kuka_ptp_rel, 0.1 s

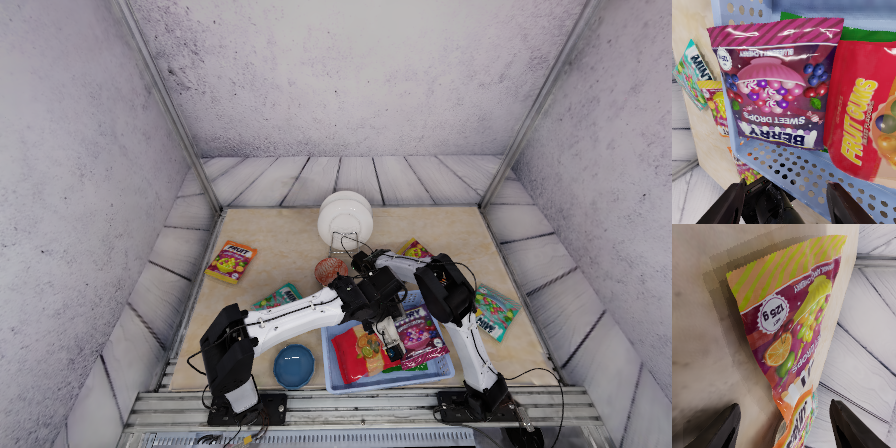R joints 37 133 91 -59 59 10, 401 -190 35, 43 -75 -50, 29 -41 86, 60. L joints -62 96 78 -40 8 103, 182 -83 155, 12 -53 -84, -19 82 -54, 56. Camera -125 68 900, 66 0 -75, -1 -100 -1

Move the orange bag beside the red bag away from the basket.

R: PTP_REL {A1 -0.94, A2 -0.44, A3 -0.80, A4 2.21, A5 0.06, A6 -1.91}
R: GRIP(60.2)
L: PTP_REL {A1 3.35, A2 -0.21, A3 1.94, A4 -4.13, A5 1.39, A6 -1.78}
L: GRIP(56.3)
